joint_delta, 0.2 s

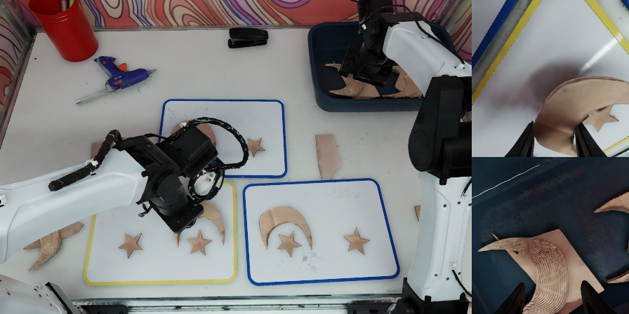R joints 3 137 115 -49 9 24, 541 -302 44, 34 -14 -93, -39 -92 0, 57. L joints -45 93 56 -50 0 4, 197 108 43, 2 -4 -100, -74 -67 1, 41. Camera -11 -3 718, 45 0 -89, -1 -100 -1

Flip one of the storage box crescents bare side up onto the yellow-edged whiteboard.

R500509484528498496501 L498521477527498509489
